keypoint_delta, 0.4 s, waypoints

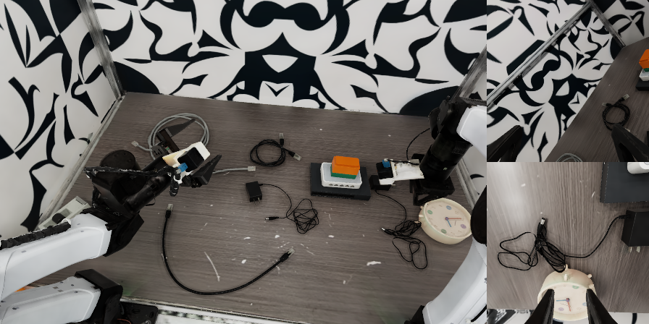R 414 620 416, 0 100 -5, 16 4 99, 34. L -85 473 452, 69 -8 72, 56 70 -45, 91. Camera 723, 0 77 64, 100 0 0

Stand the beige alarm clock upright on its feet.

R509495489511502506510499506 L500500500502503498497497502
